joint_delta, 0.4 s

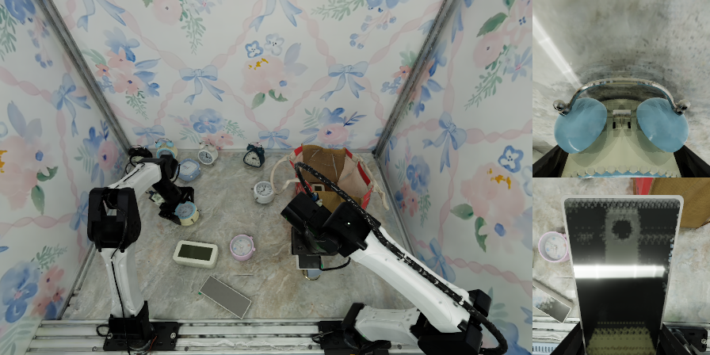R joints 50 70 81 -85 14 47, 178 -160 241, 35 5 -93, 2 -100 -5, 58. L joints -2 125 98 -66 14 -72, 400 255 33, -7 -23 -97, 94 -33 1, 91. Camera -115 -43 877, 63 -1 -78, -1 -100 1

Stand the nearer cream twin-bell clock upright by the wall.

R227607766476449209488 L500508502499499501501
